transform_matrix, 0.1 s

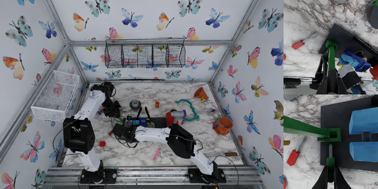R 244 170 27, 46 23 -86, 0 -97 -26, 13. L 310 211 153, -4 -30 -95, 50 -83 24, 16. Camera -114 60 881, 63 0 -77, -1 -100 0
right matrix: 0.890 -0.001 0.456 0.244 -0.118 -0.966 0.228 0.170 0.440 -0.257 -0.860 0.027; gripper: 0.013
left matrix: 0.865 0.501 -0.043 0.310 0.466 -0.831 -0.304 0.211 -0.188 0.243 -0.952 0.153; gripper: 0.016

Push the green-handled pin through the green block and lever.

right gripper: 0.000
left matrix: 0.866 0.499 -0.035 0.311 0.466 -0.831 -0.304 0.209 -0.181 0.247 -0.952 0.145; gripper: 0.000
